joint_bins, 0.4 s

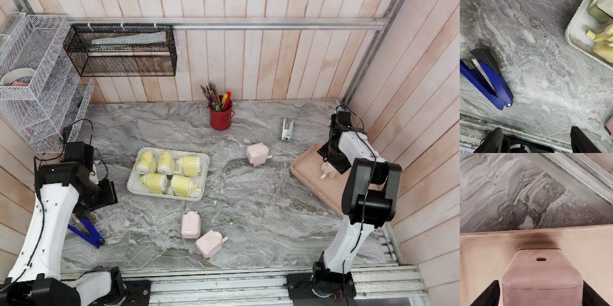R joints -12 110 80 -44 14 43, 397 -428 60, 21 -28 -94, -83 -56 -2, 72. L joints 5 68 65 -76 -2 -15, 217 330 168, 17 6 -98, 34 -94 0, 66. Camera -125 -12 932, 55 -3 -83, -4 -100 1

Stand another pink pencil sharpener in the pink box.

142 100 135 88 132 143 199 128 128 128 128 128 128 181
